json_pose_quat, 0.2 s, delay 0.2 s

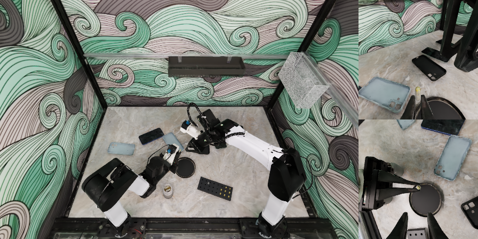R 307 14 175, 9 59 -80, 81 -51 -28, 27. L 310 65 119, 78 -59 -22, -61 -79 -3, 10. Camera -135 62 908, 64 0 -77, 0 -100 0
{"right": {"position": [0.307, 0.014, 0.175], "rotation": [0.256, -0.850, -0.423, -0.179], "gripper": 0.027}, "left": {"position": [0.310, 0.065, 0.119], "rotation": [0.190, 0.736, -0.261, 0.595], "gripper": 0.010}}

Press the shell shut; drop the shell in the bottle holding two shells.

{"right": {"position": [0.276, -0.022, 0.157], "rotation": [0.182, -0.921, -0.258, -0.229], "gripper": 0.028}, "left": {"position": [0.311, 0.063, 0.116], "rotation": [0.200, 0.736, -0.255, 0.594], "gripper": 0.006}}
